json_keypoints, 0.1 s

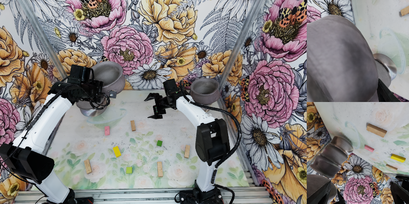R 409 -74 204, 23 74 -63, -85 -16 -50, 93. L 449 159 314, 68 -23 -69, -66 20 -72, 55. Camera -121 -67 862, 66 -4 -75, -6 -100 0
{"right": {"points": [381.1, -162.6, 279.7, 457.3, -64.7, 232.6, 360.8, -82.5, 175.8]}, "left": {"points": [366.9, 187.4, 396.7, 424.2, 166.9, 286.6, 473.8, 151.7, 340.9]}}

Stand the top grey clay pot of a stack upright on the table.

{"right": {"points": [376.1, -220.7, 238.9, 449.6, -139.5, 164.0, 339.0, -141.4, 139.2]}, "left": {"points": [353.0, 154.8, 362.7, 421.3, 126.6, 261.7, 461.2, 110.1, 318.5]}}
